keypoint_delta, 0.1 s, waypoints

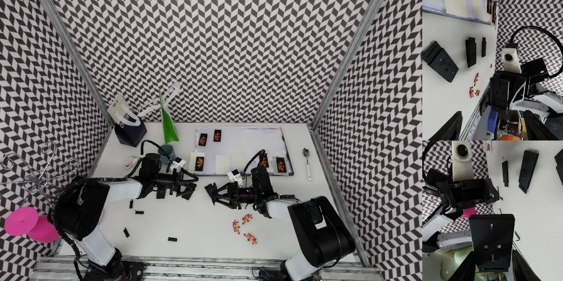R 8 764 355, -97 23 7, 23 97 -10, 38. L -84 761 406, 97 24 -1, 24 -97 5, 72. Camera 881, -1 77 64, 100 2 0

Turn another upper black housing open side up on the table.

R483497502503462496483457505 L498500492491452486522466494
